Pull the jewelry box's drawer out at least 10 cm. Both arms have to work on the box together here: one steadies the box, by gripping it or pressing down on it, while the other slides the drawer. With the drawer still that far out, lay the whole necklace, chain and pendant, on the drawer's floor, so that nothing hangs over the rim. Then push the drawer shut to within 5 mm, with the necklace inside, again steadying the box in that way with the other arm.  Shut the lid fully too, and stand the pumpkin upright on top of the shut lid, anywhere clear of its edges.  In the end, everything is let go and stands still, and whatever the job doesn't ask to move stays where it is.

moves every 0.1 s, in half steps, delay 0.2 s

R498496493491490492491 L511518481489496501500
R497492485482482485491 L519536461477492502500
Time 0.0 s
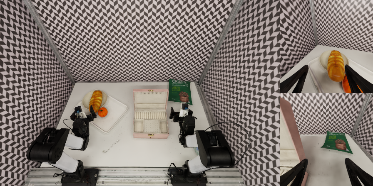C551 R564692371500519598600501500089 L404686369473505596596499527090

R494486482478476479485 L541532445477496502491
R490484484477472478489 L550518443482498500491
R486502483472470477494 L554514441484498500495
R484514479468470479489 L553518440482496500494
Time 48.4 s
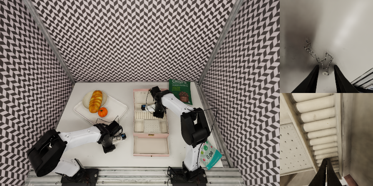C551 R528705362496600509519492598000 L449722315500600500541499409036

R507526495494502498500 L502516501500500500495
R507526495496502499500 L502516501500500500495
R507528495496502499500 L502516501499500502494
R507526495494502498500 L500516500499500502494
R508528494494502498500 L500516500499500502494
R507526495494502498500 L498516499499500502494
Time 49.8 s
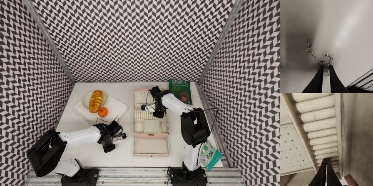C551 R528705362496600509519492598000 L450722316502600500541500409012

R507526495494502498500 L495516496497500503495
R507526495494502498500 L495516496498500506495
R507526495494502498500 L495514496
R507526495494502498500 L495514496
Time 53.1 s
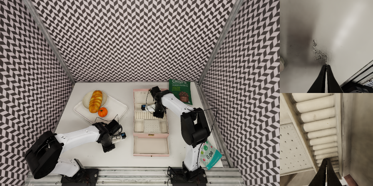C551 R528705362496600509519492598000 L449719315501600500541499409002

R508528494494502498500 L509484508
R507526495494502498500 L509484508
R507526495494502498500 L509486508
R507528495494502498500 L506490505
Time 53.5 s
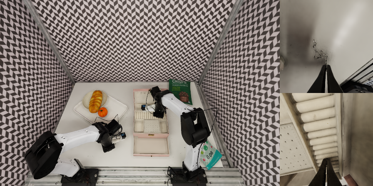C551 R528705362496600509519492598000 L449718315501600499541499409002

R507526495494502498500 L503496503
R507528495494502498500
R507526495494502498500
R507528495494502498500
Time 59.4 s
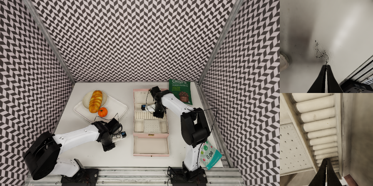C551 R528705362496600509519492598000 L450716316502600499541499409002

R507526495494502498500 L492404485504488495500
R507528495494502498500 L492394485506480492500
R507528495494502498500 L496388489510476488500
R507526495494502498500 L500388494513474485500
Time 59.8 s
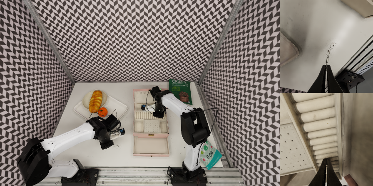C551 R528705362496600509519492598000 L450703316504600502543500410002

R507526495494502498500 L504404495513476485500
R507526495494502498500 L508422499512480486500
R507528495494502498500 L504454495505486491500
R507526495494502498500 L500478494503490497500
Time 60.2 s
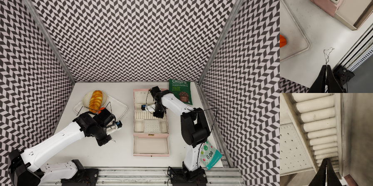C551 R528705362496600509519492598000 L451686317512599510552503415002

R507526495494502498500 L498492493
R507526495494502498500 L498494496
R507526495494502498500 L500494497
R507526495 L500492497
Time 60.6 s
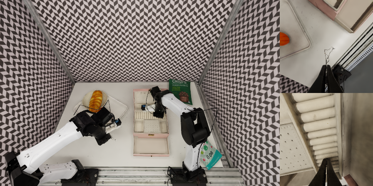C551 R528705362496600509519492598000 L451683317513598511556502417002

R507526495496502499500 L501492498
R507526495 L500494500
R507526495494502498500
R507528495494502498500
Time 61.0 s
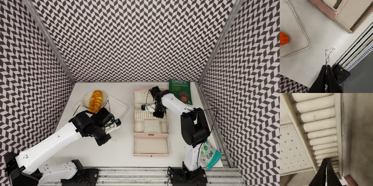C551 R528705362496600509519492598000 L451682316514598512556502417002

R507526495494502498500
R507526495494502498500
R508528494494502498500
R507528495494502498500
R507528495494502498500
R507526495494502498500
R507526495494502498500
R507526495494502498500
R507526495494502498500
R507526495494502498500
R507526495496502499500
R507526495496502499500
R507526495494502498500
R507528495494502498500
R507526495494502498500
R507526495494502498500
R507526495494502498500
R507526495494502498500
R507526495494502498500
R507526495494502498500
R507526495496502499500
R507526495
R507528495494502498500
R507528495494502498500
R508528494494502498500
R507526495494502498500
R507526495494502498500
R507526495494502498500
R507526495494502498500
R507528495494502498500
R507526495496502499500
R507528495494502498500
R507526495494502498500
R507526495494502498500
R508528494494502498500
R507526495494502498500
R507526495494502498500
R507526495494502498500
R507526495494502498500
R507526495494502498500
R507528495494502498500
R507526495
R507526495496502499500
R507526495494502498500
R507528495494502498500
R507528495494502498500
R507526495494502498500
R507526495494502498500
R507526495494502498500
R507526495494502498500
R507526495494502498500
R507526495494502498500
R507526495496502499500
R507528495496502499500
R508528494494502498500
R507526495494502498500
R507528495494502498500
R507528495494502498500
R507526495494502498500
R507526495494502498500
R507528495494502498500
R507526495494502498500
R507526495494502498500
R507528495494502498500
R507526495494502498500 L527490505507490495500
R507526495494502498500 L555478512513480490500
R507528495494502498500 L552480512513480490500
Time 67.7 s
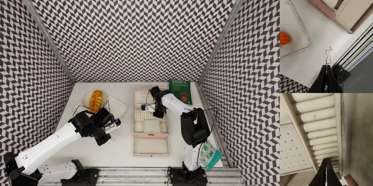C551 R528705362496600509519492598000 L452682316514598513557503418002

R507526495494502498500 L560480516512470489500
R507528495494502498500 L564484514511464491500
R507528495494502498500 L571482512511464491500
R507528495494502498500 L578486510507464488500
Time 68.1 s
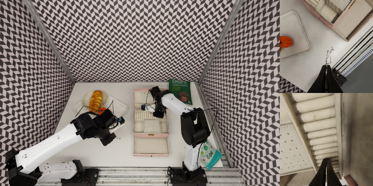C551 R528705362496600509519492598000 L460677317518596521562505422002

R507526495494502498500 L579490509506464490500
R507526495494502498500 L570494507505468491500
R507528495494502498500 L574498508504472493500
R507526495494502498500 L576502509505476494500
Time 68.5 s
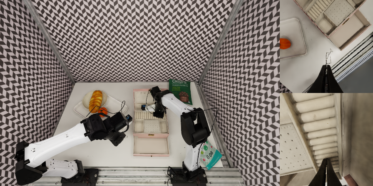C551 R528705362496600509519492598000 L473674316521594526571504430002

R507526495494502498500 L566502508505480497500
R507526495494502498500 L569506508505482497500
R507526495494502498500 L572506508505482497500
R507526495494502498500 L566506508504484498500
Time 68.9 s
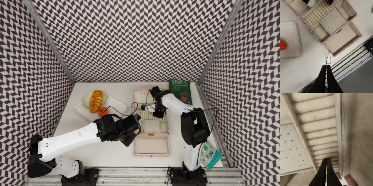C551 R528705362496600509519492598000 L484674316522593529577502436002

R507526495494502498500 L572516508504484495500
R507526495496502499500 L573524509505484494500
R507526495 L563524509506486492500
R507528495494502498500 L558540512510490488500
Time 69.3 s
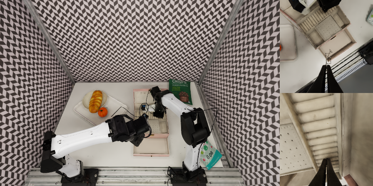C551 R528705362496600509519492598000 L496674316523592531580501440002

R507528495494502498500 L548552517513492485500
R507528495494502498500 L534574515512492489500
R507526495494502498500 L522586511511494493500
R507526495494502498500 L532586509509494495500
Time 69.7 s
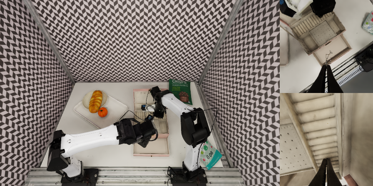C551 R528705362496600509519492598000 L504679317527590535581498442002

R507526495494502498500 L543586508509496495500
R507526495494502498500 L556586508508496496500
R507526495494502498500 L557590506507496498500
R507526495496502499500 L555592507508494499500
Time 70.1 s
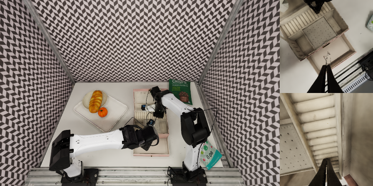C551 R528705362496600509519492598000 L508691317529588537582497442002

R507526495 L550592505507494501500
R508528494494502498500 L544590503506494502500
R507528495494502498500 L541590501505496504500
R507528495494502498500 L544574500505496504500
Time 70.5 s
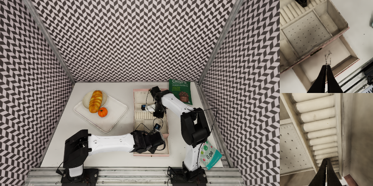C551 R528705362496600509519492598000 L516703317529587539582498442002

R507526495494502498500 L547566500503496505500
R507526495494502498500 L548552501503496503500
R507526495494502498500 L547546503
R507528495494502498500 L527538502
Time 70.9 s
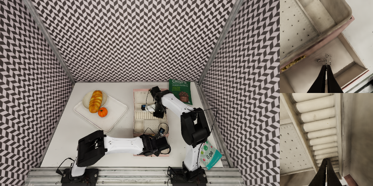C551 R528705362496600509519492598000 L523714317527588539581500442002

R507528495494502498500 L508534499502496504500
R507526495494502498500 L497526500502496504522
R507526495494502498500 L497520500503496503522
R507526495494502498500 L497520500502496504513
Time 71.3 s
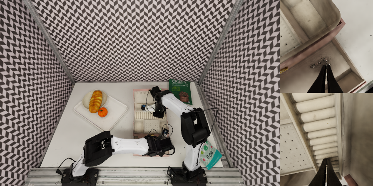C551 R528705362496600509519492598000 L528717317528588539582499442006

R507526495494502498500 L497522500502496504500
R507526495494502498500 L494520500502496504500
R507526495496502499500 L496514502
R507526495 L477488496504490508500
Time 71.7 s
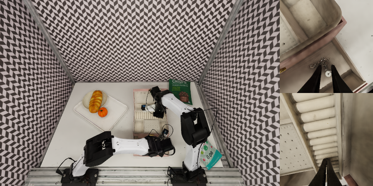C551 R528705362496600509519492598000 L528718317527588540582500443023

R507528495494502498500 L458470491506482515500
R507528495494502498500 L446444481506472515500
R507526495494502498500 L442420472507466511500
R508526494494502498500 L437422457506460505500
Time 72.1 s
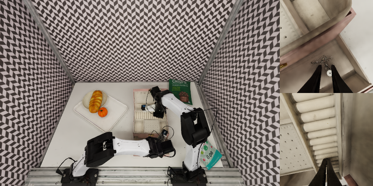C551 R528705362496600509519492598000 L526718316522588543585504447023

R507528495494502498500 L436430449507458501500
R507526495494502498500 L445446459506466500500
R507526495494502498500 L453462463504468498505
R508528494494502498500 L459468471503470497505
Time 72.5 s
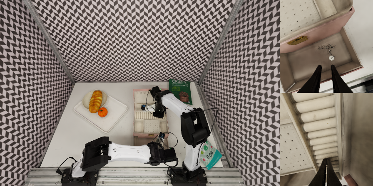C551 R528705362496600509519492598000 L521711308513587548592508461023

R507526495494502498500 L465468473501472496500
R507526495494502498500 L471470473501478496500
R507526495494502498500 L473470480501482496500
R507528495494502498500 L476472485503484497500
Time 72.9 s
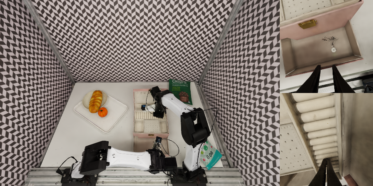C551 R528705362496600509519492598000 L517710302508586550596506473028

R507526495496502499500 L477472486503486497500
R507526495494502498500 L480472486501488496500
R507526495494502498500 L482474487501488496500
R507526495494502498500 L482474487500488497500
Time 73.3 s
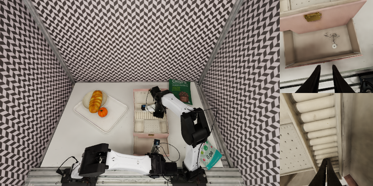C551 R528705362496600509519492598000 L516710298507586551598503480028

R507526495494502498500 L482474493501492498500
R507528495494502498500 L484476497
R507526495494502498500 L483476501
R507526495494502498500 L483476504
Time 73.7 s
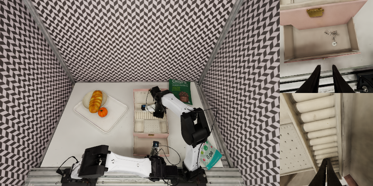C551 R528705362496600509519492598000 L516709296508586551599500485028

R507526495494502498500 L482478503
R507526495496502499500 L482478503
R507526495 L485478503
R507526495494502498500 L490480502
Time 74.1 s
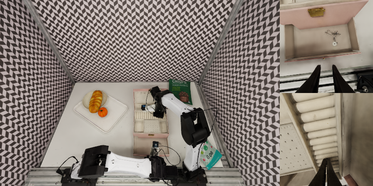C551 R528705362496600509519492598000 L516709296507586551599501486028

R507528495494502498500 L493488502
R508526494494502498500 L496498502
R507526495494502498500
R507528495494502498500
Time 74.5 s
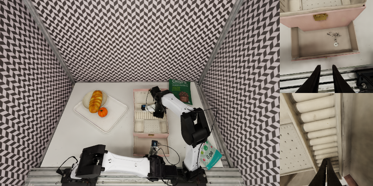C551 R528705362496600509519492598000 L514706296506585552599501486028

R507528495494502498500
R508528494494502498500
R508528494494502498500
R508528494494502498500
R507526495494502498500
R507528495494502498500
R507526495494502498500
R507528495494502498500
R507528495494502498500
R507526495494502498500
R507526495494502498500
R507526495494502498500
R507528495494502498500
R507526495494502498500
R507526495494502498500
R507526495494502498500
R507526495494502498500
R507526495496502499500
R507526495496502499500
R507526495494502498500
R507528495494502498500
R507526495494502498500
R507526495494502498500 L502526494500492500500
R507526495494502498500 L505552491498482499500
R507526495494502498500 L505568497498478499500
R507528495494502498500 L504578501499478502500
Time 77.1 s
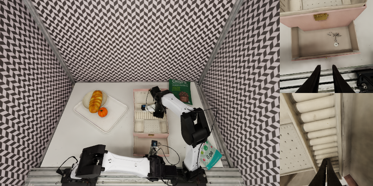C551 R528705362496600509519492598000 L514707296506585552599501487028

R507526495494502498500 L506554515498484499500
R507526495494502498500 L508530528500490497500
R507528495494502498500 L510516545504494495500
R507526495496502499500 L507514563507496498500
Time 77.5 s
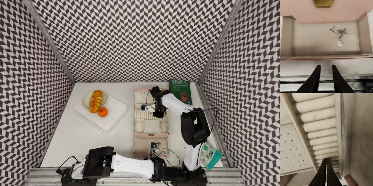C551 R528705362496600509519492598000 L515715296502585552600501495028

R507526495494502498500 L504514576510498501500
R508526494494502498500 L506512583513500500500
R507528495494502498500 L505510590514502502500
R507528495494502498500 L505510588516502503500
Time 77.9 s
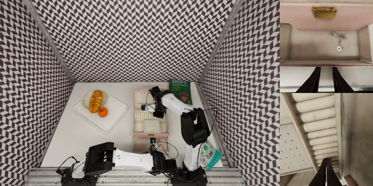C551 R528705362496600509519492598000 L516716305503585553600498498028

R507528495494502498500 L503510565513502503500
R507526495494502498500 L501512558512504505500
R507526495494502498500 L499516551509504508500
R507528495494502498500 L497516550509502508500
